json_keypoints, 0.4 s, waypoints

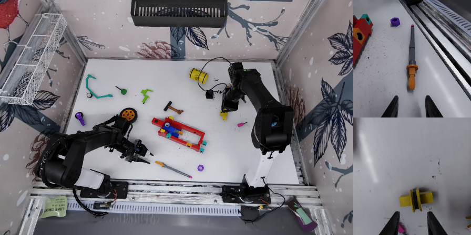R 379 -224 84, 2 16 -99, 99 -17 0, 36. L 133 118 43, -25 -81 -54, -93 35 -9, 33. Camera -100 -22 908, 45 3 -89, 4 -100 -1
{"right": {"points": [376.2, -243.8, 202.6, 351.7, -219.4, 84.3, 406.6, -228.7, 84.2]}, "left": {"points": [163.2, 214.2, 107.1, 108.4, 126.9, 40.2, 157.4, 108.3, 45.1]}}

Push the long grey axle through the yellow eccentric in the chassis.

{"right": {"points": [385.3, -260.7, 194.4, 355.9, -239.6, 76.5, 412.6, -238.6, 76.2]}, "left": {"points": [163.6, 214.1, 107.1, 109.6, 126.5, 40.3, 157.1, 108.4, 45.0]}}
